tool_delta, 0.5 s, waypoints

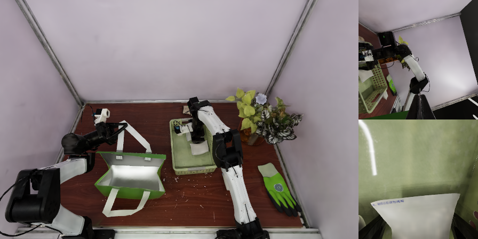R 80 866 592, -5 100 6, -10 -6 99, 83. L -221 598 456, 91 -18 37, -7 -96 -29, 3. Camera 885, -1 77 63, 100 1 0

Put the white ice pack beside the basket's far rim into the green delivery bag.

R498500500500498500458 L500500500500500500497
